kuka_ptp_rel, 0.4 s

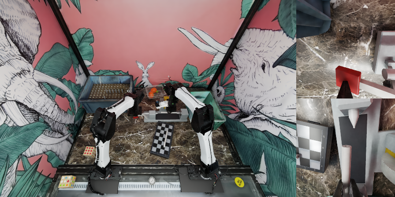R joints 24 128 118 -83 -6 -62, 382 -117 113, -8 7 -99, 99 -8 -8, 11. L joints -25 115 91 -60 -6 -27, 370 141 85, 14 4 -99, 2 -100 -4, 0. Camera -120 43 879, 64 0 -77, 0 -100 0

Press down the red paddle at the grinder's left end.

R: PTP_REL {A1 -0.21, A2 -0.27, A3 -3.92, A4 3.76, A5 -0.40, A6 -0.66}
R: GRIP(0.0)
L: PTP_REL {A1 -0.17, A2 -0.05, A3 -0.83, A4 0.81, A5 0.04, A6 0.13}
